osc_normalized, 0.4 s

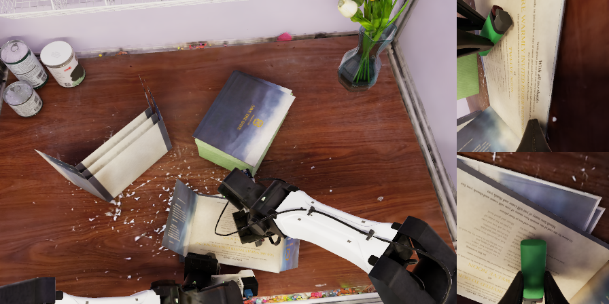R 227 -49 31, 12 8 -99, 32 -95 -4, 23. L 160 51 22, 67 -18 -72, -72 7 -69, 0. Camera 9 -6 874, 43 2 -90, 1 -100 -2

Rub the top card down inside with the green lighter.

[0.116, 0.146, 0.029, 0.059, -0.063, 0.136, 1.00, 0.009, -0.024, 0.021, -0.051, -0.001, -0.009, 1.00]
